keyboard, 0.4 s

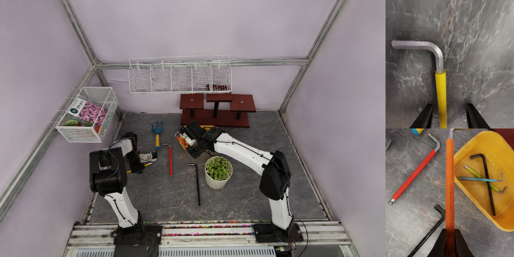R -2 726 456, -24 89 39, 70 -11 70, 11. L -309 871 424, -1 100 -1, 41 0 -91, 44. Camera 884, -1 78 63, 100 1 0

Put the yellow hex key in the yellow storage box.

R> d25 f9 w39 i1 q6 l1 x11 L> w1
